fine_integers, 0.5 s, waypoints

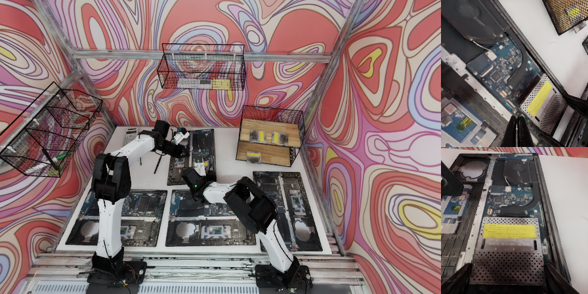R 416 32 35, 83 8 -55, 9 -100 0, 77. L 496 105 77, 20 -65 -73, -57 -68 46, 0. Camera -85 -71 846, 64 1 -77, 2 -100 1
41581,3197,3455,-27279,-1203,-14590,7721,49615,10461,7678,23639,-6676,5218,0

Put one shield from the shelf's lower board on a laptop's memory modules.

41640,3037,2335,-27392,-1384,-14383,6728,49615,10462,7678,23639,-6674,5227,0
